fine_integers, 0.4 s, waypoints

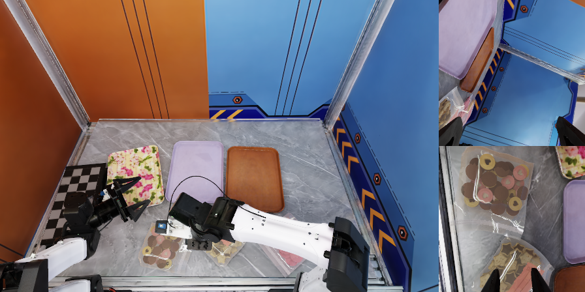R 157 19 150, 25 34 -91, 97 -3 25, 31. L 288 191 161, 63 -77 -10, 34 16 93, 94. Camera -128 -62 881, 64 0 -77, 0 -100 -1
15661,1896,15029,-21090,-21473,-6538,3075,28811,19058,16129,14470,8413,2413,9360

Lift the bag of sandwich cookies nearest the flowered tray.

15029,1369,14939,-20950,-21977,-5969,2987,28483,19003,16672,14395,8072,2425,9360
